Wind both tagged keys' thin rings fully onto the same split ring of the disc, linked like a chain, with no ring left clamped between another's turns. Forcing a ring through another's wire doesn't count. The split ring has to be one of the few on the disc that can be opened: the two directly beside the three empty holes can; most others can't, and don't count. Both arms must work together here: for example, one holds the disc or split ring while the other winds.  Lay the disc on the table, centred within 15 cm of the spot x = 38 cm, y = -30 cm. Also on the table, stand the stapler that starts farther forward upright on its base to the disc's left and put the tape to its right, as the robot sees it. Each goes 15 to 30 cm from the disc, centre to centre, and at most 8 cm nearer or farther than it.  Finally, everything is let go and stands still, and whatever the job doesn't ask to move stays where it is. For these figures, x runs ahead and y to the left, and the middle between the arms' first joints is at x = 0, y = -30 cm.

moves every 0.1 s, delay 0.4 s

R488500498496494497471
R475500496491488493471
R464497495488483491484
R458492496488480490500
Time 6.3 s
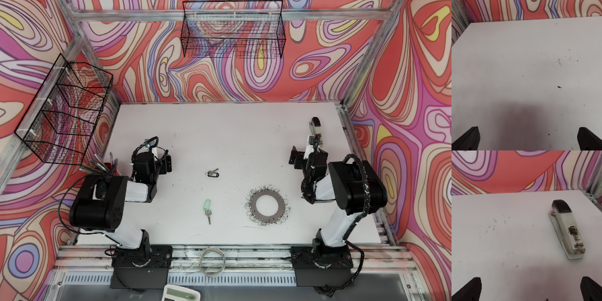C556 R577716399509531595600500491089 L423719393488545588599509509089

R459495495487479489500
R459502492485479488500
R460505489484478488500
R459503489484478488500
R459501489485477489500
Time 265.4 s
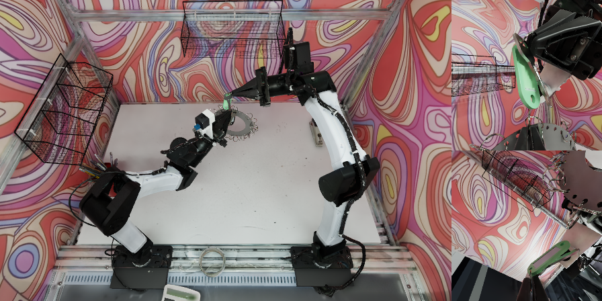C556 R502627385402519496515558420002 L501646386565458564572506430002

R502528505492500495499 L497495500
R501527505493500495499 L498497500
R501522503494500496499
R501516501496500497499
R501509500497500498499
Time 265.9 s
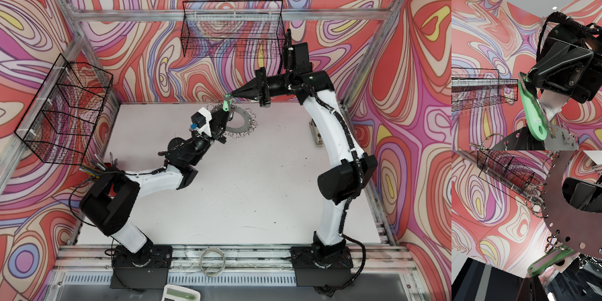C556 R503629385402518493516553417002 L500640385562451562573505432002

R500505499
R499504499 L499497499
R499504500 L499497499
R500503501 L498497499
R500503501 L498496499
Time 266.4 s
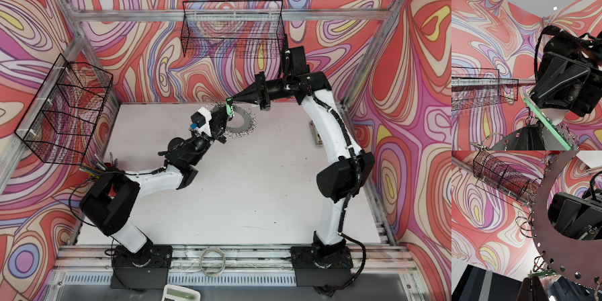C556 R503634386402520492517550415002 L500641385562451562572505431002

R500502501 L498496499
L498496499
L498495499
L498495499
L497495499
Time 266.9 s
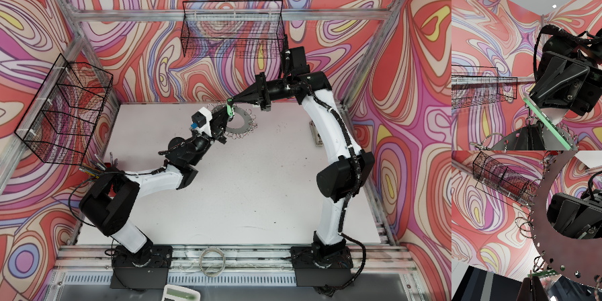C556 R504634386402520492517548414002 L500641385563453562572505431002

L498495499
R502498500 L498495499
R505496500 L498495499
R507494500 L498495499
R509493499502500500499 L498495499
R513492496506501501499 L498499499500499500499
R515491492509502502499 L500504499497500502499
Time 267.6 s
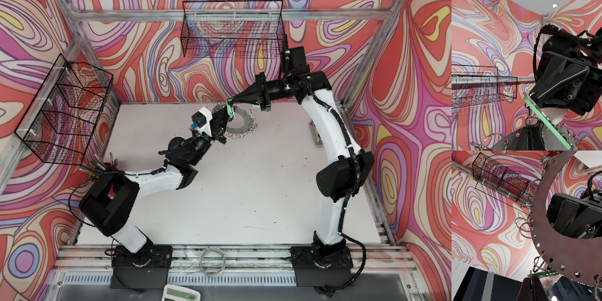C556 R504634386403521492517547414002 L500641385563453562572505431002

R518489487516504504499 L503518501492501506499
R521480480524505505499 L507530504487501509499
R523468477533506507499 L511543508483502512499
R523461478538506508499 L514555510479502515499
R521465482537506507499 L516562512477502517499
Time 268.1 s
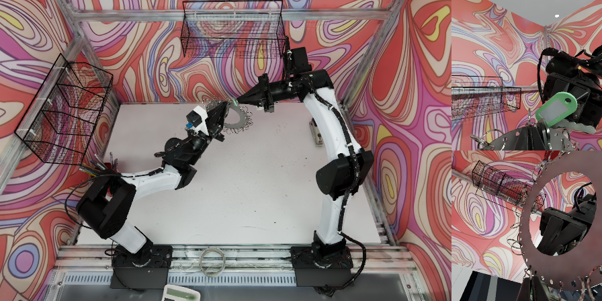C556 R507638387403523492517542411002 L497635383558446561574504433002

R518470487534505506499 L516565511477503517499
R515473490531504505499 L516564511478503516499
R510476493525503504499 L516561510481503515499
R509476493523503504499 L516558509482503514499
R508476492522503504499 L515555507483503513499
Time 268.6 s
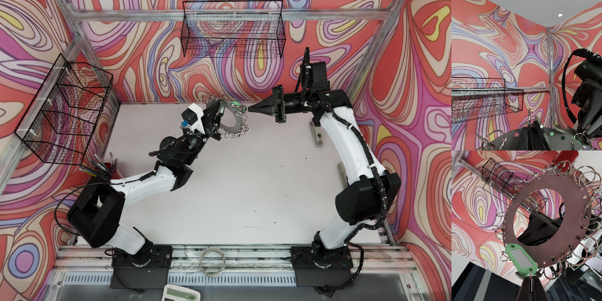C556 R515637378402521504510559420002 L495633382558449564575502434002

R510476491522503504499 L514553506484503512499
R510474490523503504499 L513552505484503512499
R510474490523503504499 L513552505485503512499
R509475490522502503499 L513552505485504512499
R507476492519502503499 L513551505486504511499
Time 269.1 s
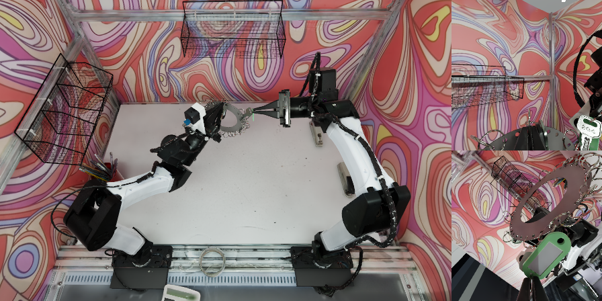C556 R518637376402518510506569428002 L495636383560457568575501434002

R505476494517501503499 L514550505486504511499
R503478494516501503499 L514549504486504511499
R503479494515501502499 L514548504487504511499
R503479494514501502499 L514547504487504510499
R503478494514500502499 L512542504489503509499
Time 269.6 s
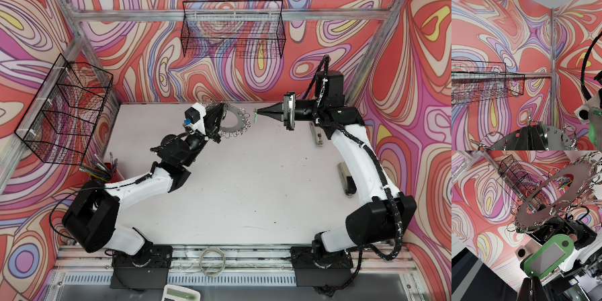C556 R520635375402516514503575434002 L495638384560459569575500434002

R503480494513500502499 L511532503491503507499
R502485497510500502499 L509522503494502505499
R501491500507500501499 L507515502496502504499
R500496501504500501499 L504508502498501502499
L501502500
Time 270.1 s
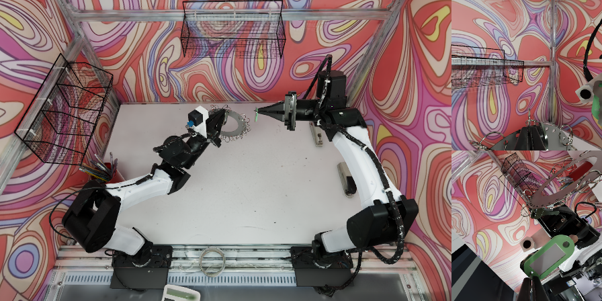C556 R521633374402515515503579438002 L496645384563468571575499433002

L500499500
L499498500
R500503500 L499498500
R500502500 L499498500
L499497500
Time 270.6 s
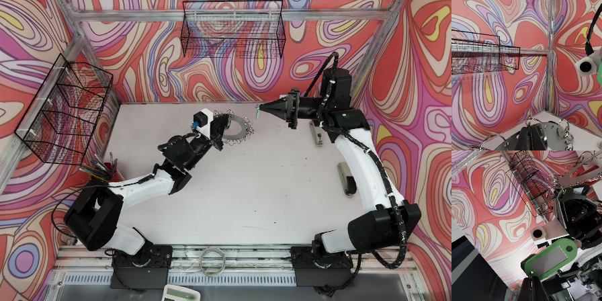C556 R521629373402512517501584446002 L498650385566474571573499432002

L499497500
L499497500
L499498500
L499498500
L499498500
hold
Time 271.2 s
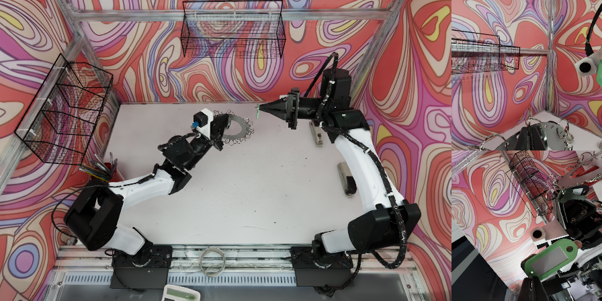C556 R521630373402512517501584446002 L499650385566474571573499432002

hold
hold
hold
hold
R506514499503503494499
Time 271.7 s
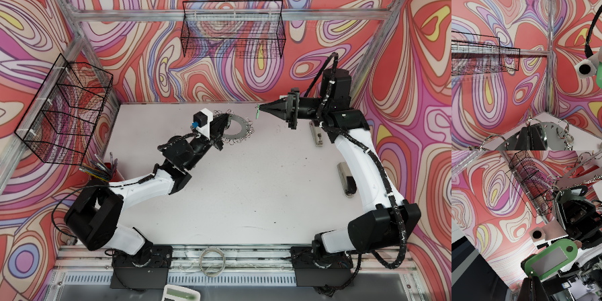C556 R521630373402512517501584445002 L498650385566473571573499432002

R513528498507506487499
R512527498506506488499
R515533497508507484499
R516539496510508481499
R520545496512508477499 L500503498499501501499
R522548496512507475499 L501505497498502501499
R522546497512504473499 L501509494497504502499
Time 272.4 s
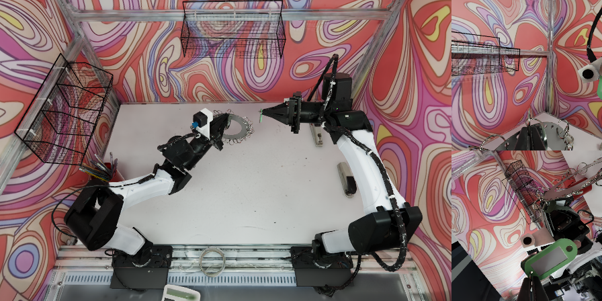C556 R524635373404519521506586449002 L498650385566473571573499432002

R522547498511502471499 L502510492497505503499
R522546497510500470499 L502512490496507504499
R523546496509498470499 L501512489496508504499
R523545495507496470499 L499512487496509505499
R522544494507494470499 L499512486496509505499
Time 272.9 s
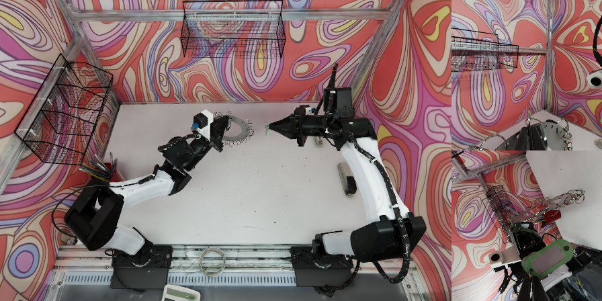C556 R531649371413539531524588458002 L499652384567475570572499431001

R522544494505492470499 L500514485496510505499
R522545494504490470499 L501516485495510506499
R521544494502488471499 L500518485495511506499
R520544494500487471499 L500518484495511506499
R519544494499485472499 L500517484496511506499
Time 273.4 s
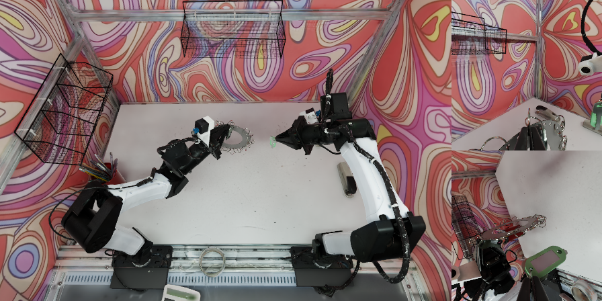C556 R538663370429561534553579469002 L499659380575483564565499424001

R519542493499484472499 L501517483496512506499
R519541492498483472499 L501517483497512506499
R519540491497482473499 L501517484498511505499
R519539491495482474499 L501517484499511505499
R520539491494481474499 L501517485499511505499
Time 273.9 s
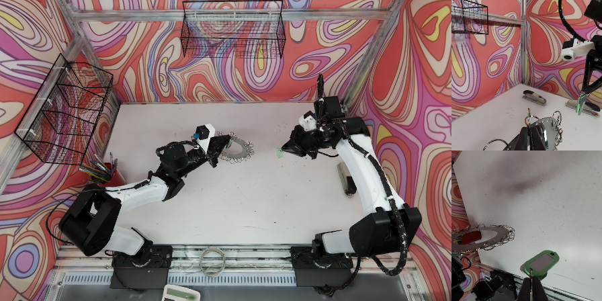C556 R545676369447579529578560480002 L500668376583493555555498417001

R520537490494480475499 L501516487500510504499
R520536489493479475499 L502517488501510503499
R520535489492479476499 L502517489501509502499
R520534489491479477499 L501515491502508501499
R520538490490478477499 L501509492503506500499
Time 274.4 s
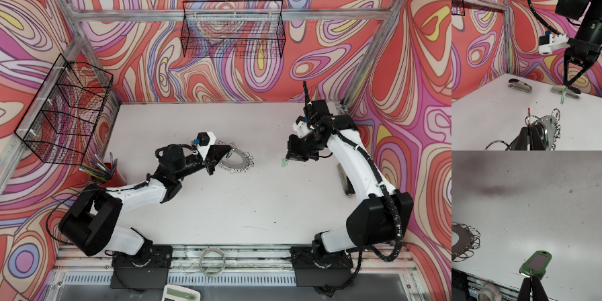C556 R551688368466592519594535497002 L500675371590499544544497410002

R520540490490478477499 L501505493504506500499
R516544493491481481499 L500501496504504500499
R512547497492485484499 L500499498504502500499
R507547504495490489499 L499498499503501500499
R502546509497493492499
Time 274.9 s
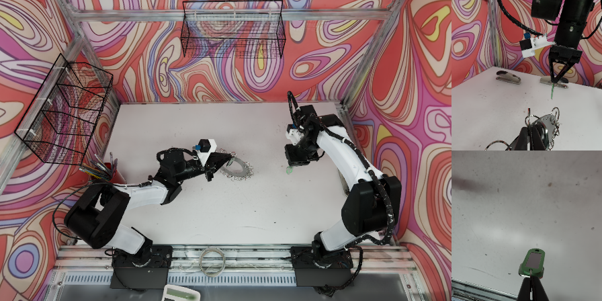C556 R556699367486599508597512519002 L501682367594502535535495407002

R499537513499496495499
R497529516499497496499
R496523517499498496499
R495521517498498496499
R500500500500500500499 L500500500
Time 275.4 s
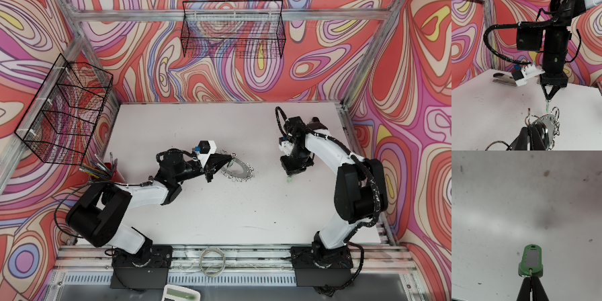C556 R558716368498600499595502532002 L501682366594500533533497406002

R500500500
R502499491
R501499492
R502499492
R502499492
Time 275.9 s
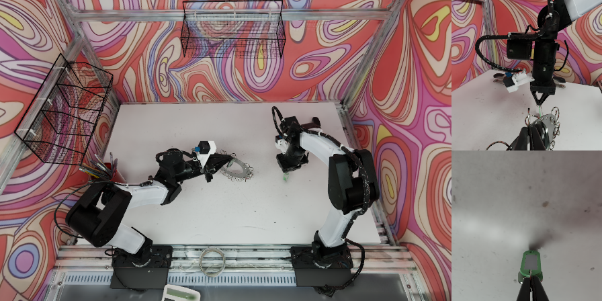C556 R557721375497600503595502532002 L501682366594500533533499406002

R502499492
R502499492
R503499493
R503499495
R502499497
